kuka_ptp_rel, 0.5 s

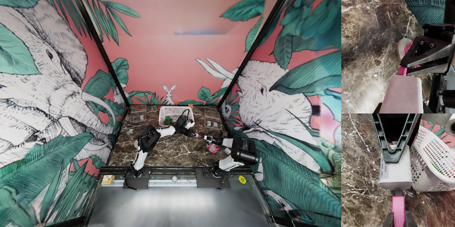R joints -19 91 25 1 -74 -93, 274 -228 89, 44 86 -24, 84 -29 47, 12. L joints -46 119 81 -5 39 -23, 281 -153 113, -8 -85 -53, -61 -38 69, 38. Camera -119 63 900, 63 -1 -77, 0 -100 2

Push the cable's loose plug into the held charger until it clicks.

R: PTP_REL {A1 0.00, A2 0.00, A3 0.00, A4 0.00, A5 0.00, A6 -0.15}
R: GRIP(0.0)
L: PTP_REL {A1 -0.01, A2 -0.02, A3 0.12, A4 -0.11, A5 -0.01, A6 -0.01}
L: GRIP(18.3)
